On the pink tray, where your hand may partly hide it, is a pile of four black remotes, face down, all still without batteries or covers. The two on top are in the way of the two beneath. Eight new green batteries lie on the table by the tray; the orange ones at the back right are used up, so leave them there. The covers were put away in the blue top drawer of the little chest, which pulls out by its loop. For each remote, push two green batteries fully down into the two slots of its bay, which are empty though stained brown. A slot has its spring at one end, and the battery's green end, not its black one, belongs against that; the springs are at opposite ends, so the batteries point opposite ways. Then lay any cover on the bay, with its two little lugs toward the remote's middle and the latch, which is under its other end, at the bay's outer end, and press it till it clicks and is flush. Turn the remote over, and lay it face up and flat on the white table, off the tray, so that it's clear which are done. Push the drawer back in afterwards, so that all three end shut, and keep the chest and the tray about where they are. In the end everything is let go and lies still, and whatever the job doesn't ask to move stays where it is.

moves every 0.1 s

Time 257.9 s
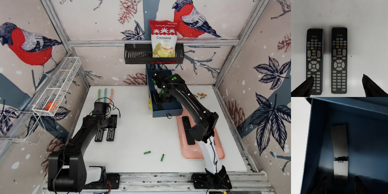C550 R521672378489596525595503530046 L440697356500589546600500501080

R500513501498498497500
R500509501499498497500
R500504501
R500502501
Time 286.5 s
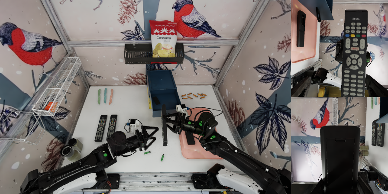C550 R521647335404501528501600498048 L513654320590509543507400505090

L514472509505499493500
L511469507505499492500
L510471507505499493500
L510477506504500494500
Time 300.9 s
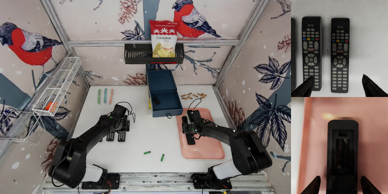C550 R572718359498589545600500505067 L458702353498591540600501502079

R502506495 L503482512507500499500
R502506495 L503482513507500499500
R503506495 L503482514508500499500
R502505496 L503482514508500499500
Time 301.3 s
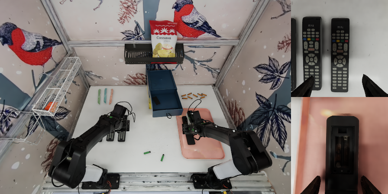C550 R572719358498589545600500505067 L459701353498591541600501502079

R501502498 L503484512507500499500
L502489510506500500500
L500494507504500500500
L499498504
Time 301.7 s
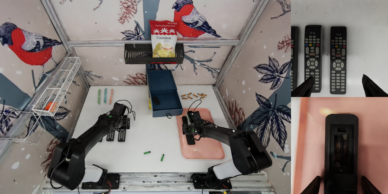C550 R572719358498589545600500505067 L459698355499589545600500502079

L499499502
hold
hold
hold
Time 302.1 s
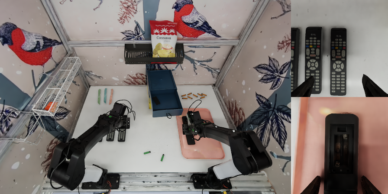C550 R572719358498589545600500505067 L459697356499588547600500502079

hold
hold
R500500500500500500463
R500500500500500500463
R500500500500500500481
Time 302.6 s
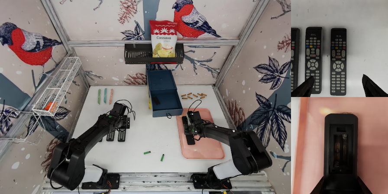C550 R572719358498589545600500505048 L459697356499588547600500502079

R500500500500500500483
R500500500500500500483
R500500500500500500483
R501496500
R501491500
R510490500
R520488500
R529489502
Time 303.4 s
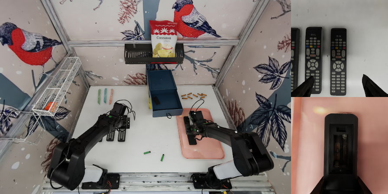C550 R577718358498590544600500503048 L459697356499588547600500502079

R529491502
R521495501
R516497499500496500490
R513497499500496500490
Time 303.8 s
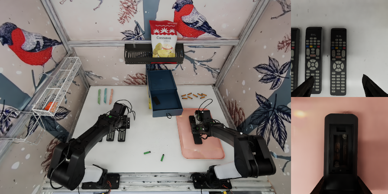C550 R585717358499590544600500502048 L459697356499588547600500502079

R513497499501497500490
R510496500501497500490
R508496500501497500490
R505498502501497501490
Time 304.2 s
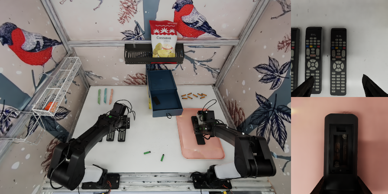C550 R589718358499590544600500503048 L459697356499588547600500502079

R503500502
R501503502
R500504502
R500503504
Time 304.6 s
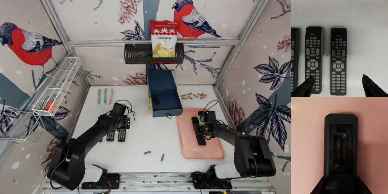C550 R590719357498590543600500504048 L459697356499589546600500502079

R500500505
R500500504
R500500503
R500499503
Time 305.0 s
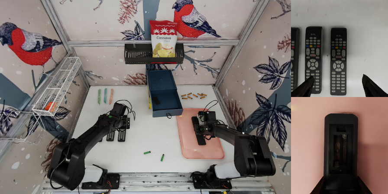C550 R590719358498590544600500504048 L459697356499589546600500502079

R500499503
R499499502
R499499502
hold
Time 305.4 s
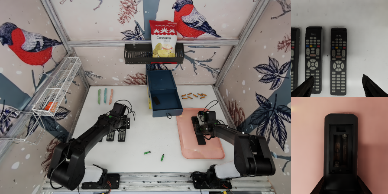C550 R590719358497590544600501505048 L459697356499589546600500502079

hold
R500499501501500500519
R500499501501500500519
R500499501501500500515
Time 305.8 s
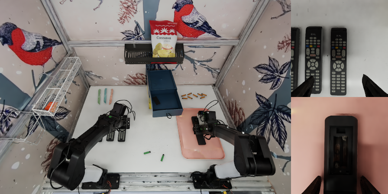C550 R590719359497589545600501505065 L459697356499589546600500502079

hold
hold
R500501498
R500488498499499499500
R500475498499497499500
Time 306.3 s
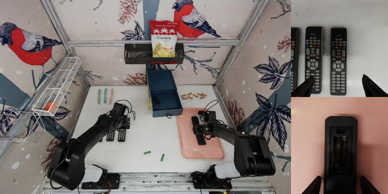C550 R590718358497589545600500505065 L459697356499589546600500502079

R494469488498491497466
R489468479498485496466
R483484464494481495481
R478498454492478494500
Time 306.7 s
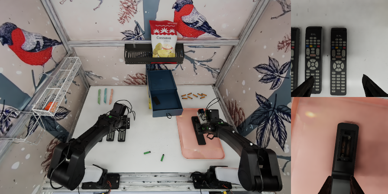C550 R587708355495588547598496518032 L459697356499589546600500502079

R481507458491481495500
R481511455490481494500
R480509456491481494500
R482507463493483495500
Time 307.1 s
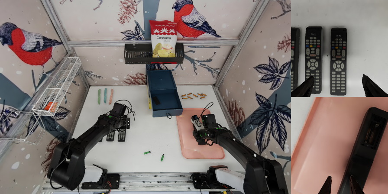C550 R580710343490591540592493538032 L459697356499589546600500502079

R481506464493483494500
R477506465493482493500
R481506470494485493500
R480506472494485493500
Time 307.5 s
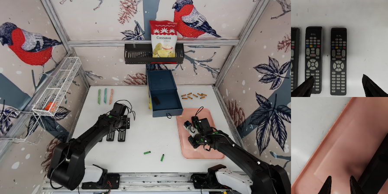C550 R571710335485593535582492556032 L459697356499589546600500502079

R477505475494485492500
R479505478494487492500
R476503481494487492500
R473499486496488493500
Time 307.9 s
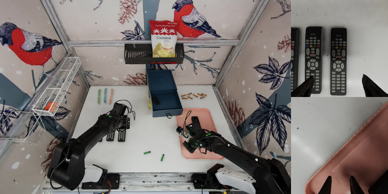C550 R561712328485595527569490572032 L459697356499589546600500502079

R475496490497489494500
R473496490497489494500
R471498489497488493500
R474498489497489493500
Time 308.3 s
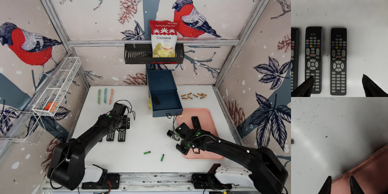C550 R550712325485596522554490584032 L459697356499589546600500502079

R472497490497488493500
R471497492497487493500
R474497493498488494500
R473497494498486493500
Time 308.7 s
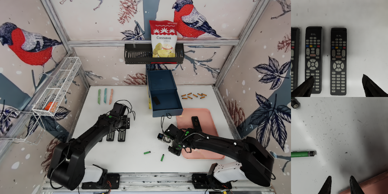C550 R539712323486597517541490591032 L459697356499589546600500502079

R470496494497484492500
R473496495497485493500
R472497495497484493500
R472497494497482491500
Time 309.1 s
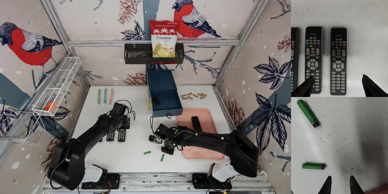C550 R528711322487598514525490596032 L459697356499589546600500502079

R475498494497484492500
R472498494496482492500
R473498493495481491500
R476498492495483491500
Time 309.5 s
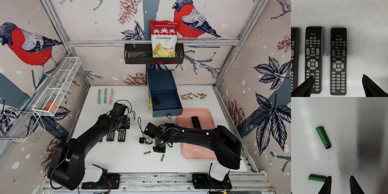C550 R515710323489599510508491599032 L459697356499589546600500502079

R475500489495482491500
R480502487495482490500
R481504487495483490500
R491504489495488492500
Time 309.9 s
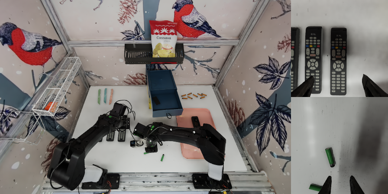C550 R504710322492599507491492599032 L459697356499589546600500502080

R497506488495490492500
R499507487496491492500
R496509487496491493500
R496509487496491494500
